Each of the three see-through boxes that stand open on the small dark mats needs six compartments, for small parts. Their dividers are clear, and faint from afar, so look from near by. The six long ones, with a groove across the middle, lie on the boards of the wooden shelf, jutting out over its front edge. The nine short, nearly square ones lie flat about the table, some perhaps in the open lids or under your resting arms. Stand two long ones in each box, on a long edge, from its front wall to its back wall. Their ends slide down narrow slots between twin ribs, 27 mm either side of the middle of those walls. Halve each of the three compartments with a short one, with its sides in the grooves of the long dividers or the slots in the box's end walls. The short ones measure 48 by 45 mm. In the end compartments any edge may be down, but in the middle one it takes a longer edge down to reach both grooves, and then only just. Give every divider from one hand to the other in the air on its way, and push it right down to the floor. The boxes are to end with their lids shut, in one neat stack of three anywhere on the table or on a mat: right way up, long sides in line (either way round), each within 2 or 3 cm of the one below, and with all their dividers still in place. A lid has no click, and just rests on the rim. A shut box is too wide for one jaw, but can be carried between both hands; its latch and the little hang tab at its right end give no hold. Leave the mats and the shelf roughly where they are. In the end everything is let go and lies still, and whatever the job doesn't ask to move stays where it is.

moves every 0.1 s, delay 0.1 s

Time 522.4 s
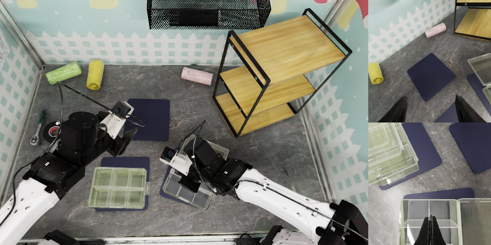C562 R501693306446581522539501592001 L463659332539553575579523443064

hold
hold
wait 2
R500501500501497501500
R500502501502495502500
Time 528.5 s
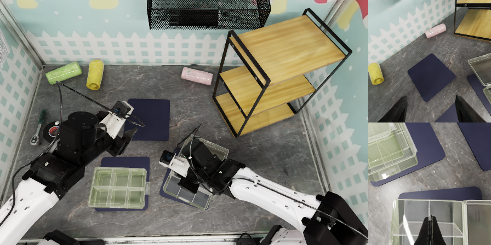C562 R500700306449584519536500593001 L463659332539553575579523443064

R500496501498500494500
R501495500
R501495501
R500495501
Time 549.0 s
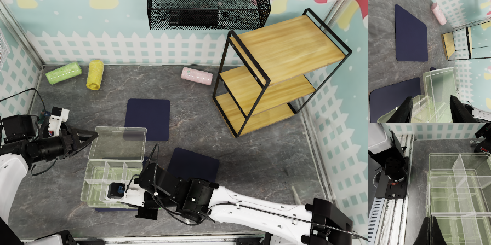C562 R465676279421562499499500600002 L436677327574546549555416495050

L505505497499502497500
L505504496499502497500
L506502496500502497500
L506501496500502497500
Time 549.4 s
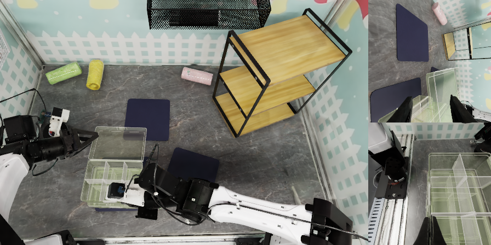C562 R465676279421562499500500600002 L436678327575546548554416496050

L505501496
L503501497
L502500498
hold
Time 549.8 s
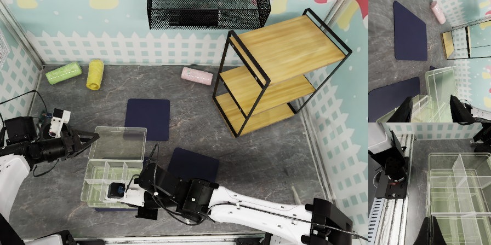C562 R465676279421562499500500600002 L436679327576544548553415495050

hold
hold
hold
L503501500
R500499500 L505502500
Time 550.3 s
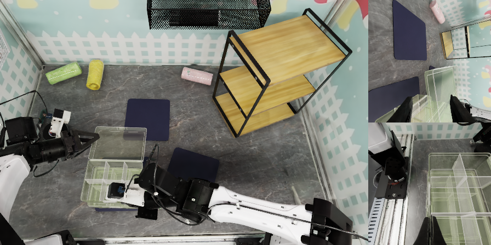C562 R465676279421562499500501600002 L437679327576544547552415495050

L510502500
L512500501
L514498502
L514496504502498502500
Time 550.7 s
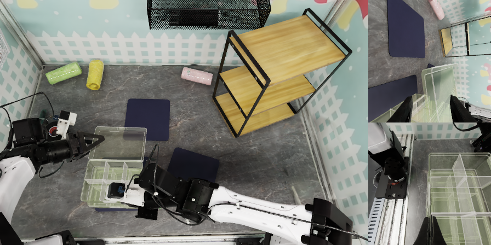C562 R465676279421562499500501600002 L442680325579543544550413495050

L509497505502497503500
L505498506501496503500
L500493507507499507500
L498488508513503510500
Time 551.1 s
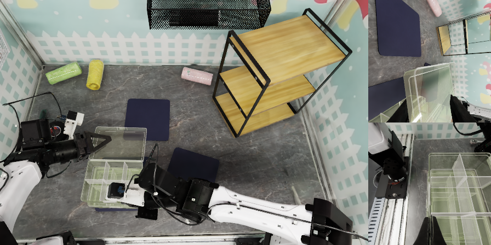C562 R465676279421562499500501600002 L446680325579542544550413494050

L497483507519507513500
L497478507522509515500
L497476504524510516500
L498476502524511516500
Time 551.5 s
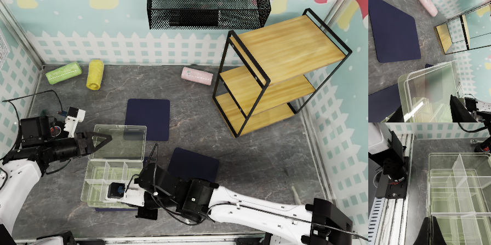C562 R465676279421562499500501600002 L446677326579543544555419479050

L498477498524512516500
L498477497524512516500
L498478494524512516500
L498478492524512516500
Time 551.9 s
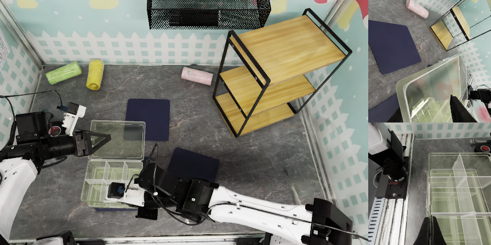C562 R465676279422562499500501600002 L447672326579544544561433457050

L498478490524513515500
L497479489523513515500
L497481487523513515500
L497481485523513514500
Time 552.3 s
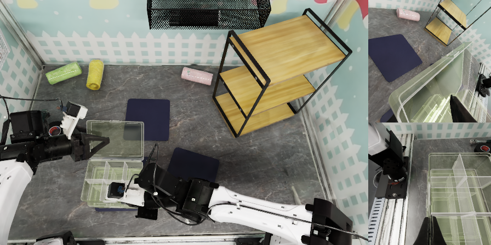C562 R465676279422562499500501600002 L447667323578545543562452437050

L497482483523513514500
L496483482523514513500
L496484481523514513500
L496486480523514513500
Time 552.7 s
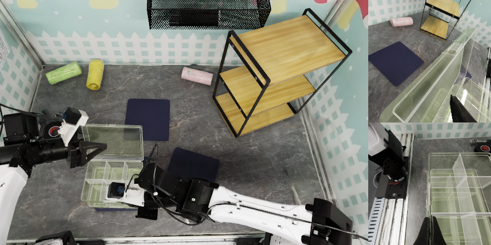C562 R465676279422562499500501600002 L446664318578547542557474422050

L497487478523514512500
L498487477522514512500
L498489478521514511500
L498491480519513510500
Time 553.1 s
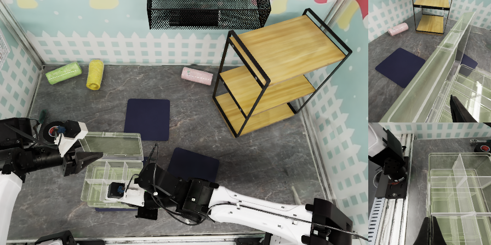C562 R465676279422562499500501600002 L446662313577548541548498412050

L498492483516511508500
L499492487511508505500
L499492488510507504500
L499493489510506504500
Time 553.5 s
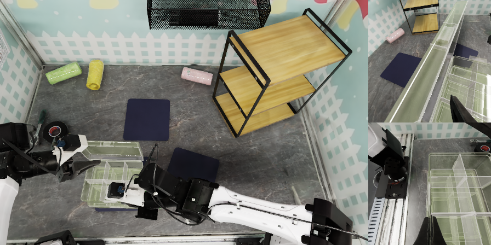C562 R465676279422562499500501600002 L445662309578548540538514409050

L499493488511506504500
L499493487511506505500
L499495488508505503500
L499497491504503502500
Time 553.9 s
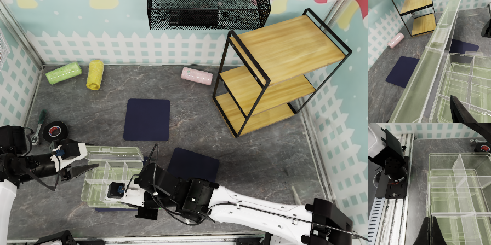C562 R465676279422562499500501600002 L445661306578548540531527409050

L500497493
L500497495
L500497495
L500497496
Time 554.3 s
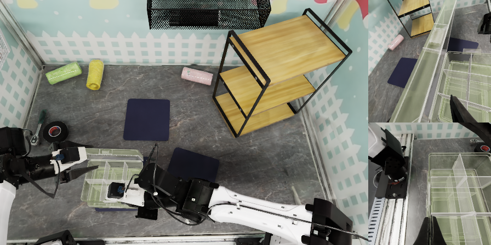C562 R465676279422562499500501600002 L445661305578548540529529409050

L500497496
L500496498
L500497499
L500497500
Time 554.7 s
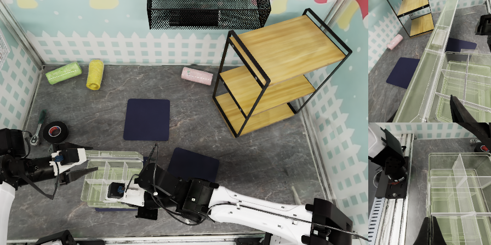C562 R465676279422562499500501600002 L445661304578548540530527408050

L500497501
L500498501
L500498501
L500500501
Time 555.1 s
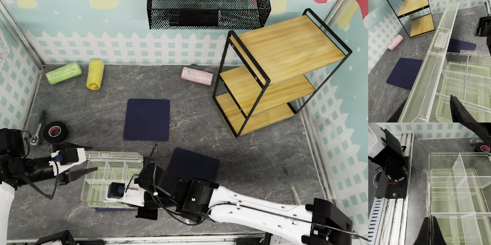C562 R465676279422562499500501600002 L445660304578548540530527409050

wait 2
R500500500500500500528
R500500500500500500528
R500499501500500500519
hold
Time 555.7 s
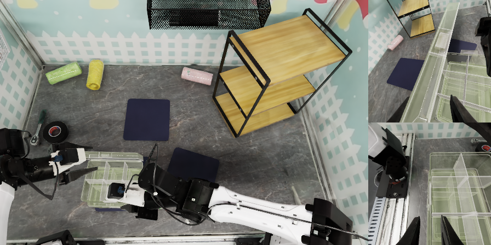C562 R465676279422562499499501600028 L445660304578548540530528409050

R499487501
R499474501
R499457496
R498444490
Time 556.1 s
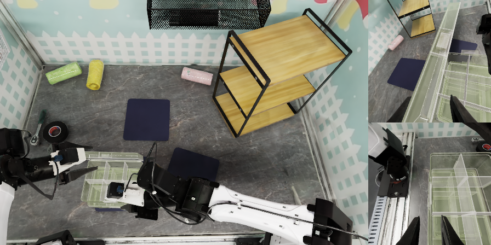C562 R465673279423563498499502600028 L445660304578548540530528409050

R500456490
R504473494
R507488500
R505492502501503500500
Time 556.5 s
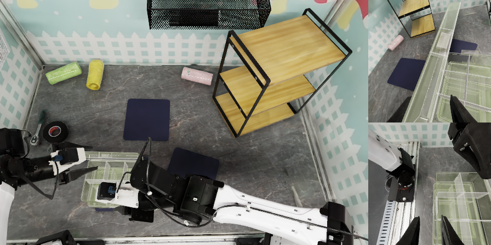C562 R464663276422563497497502600028 L445660304578548540530528409050

R503489503501503502500
R502488503502502503500
R501487502502502503500
R500489501502501503500
